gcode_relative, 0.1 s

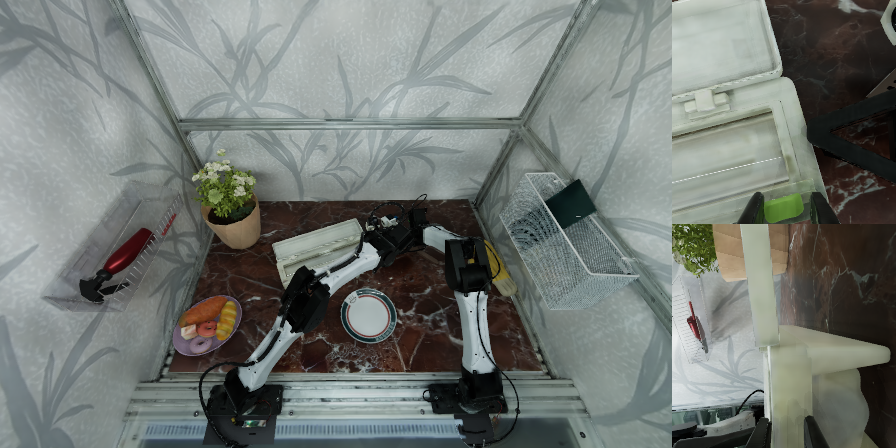R 480 -84 69, -4 99 -15, 4 -15 -99, 19. L 431 -62 93, 63 11 -77, 13 -99 -4, 26. Camera -108 53 898, 63 0 -77, -1 -100 0

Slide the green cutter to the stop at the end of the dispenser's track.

T1 G91 G1 X0.0 Y0.0 Z0.0 A0.0 B0.0 C0.0 S18.5
T2 G91 G1 X0.1 Y1.1 Z-0.4 A0.3 B0.0 C0.1 S36.5
